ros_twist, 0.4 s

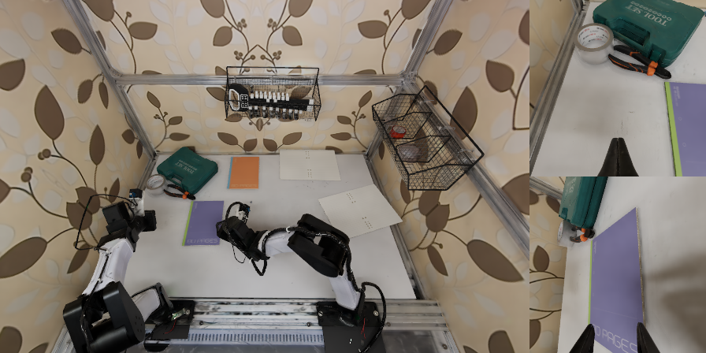R 285 137 59, 60 61 -52, -1 -64 -77, 36. L 298 399 129, 76 6 -65, 9 -100 1, 0. Camera -142 -38 884, 64 1 -77, 1 -100 -1

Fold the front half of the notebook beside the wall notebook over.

right_twist: {linear: {x: 0.001, y: 0.001, z: 0.001}, angular: {x: 0.00, y: 0.00, z: 0.00}}
right_gripper: {position: 0.036}
left_twist: {linear: {x: 0.001, y: 0.003, z: 0.003}, angular: {x: 0.01, y: 0.00, z: 0.00}}
left_gripper: {position: 0.000}
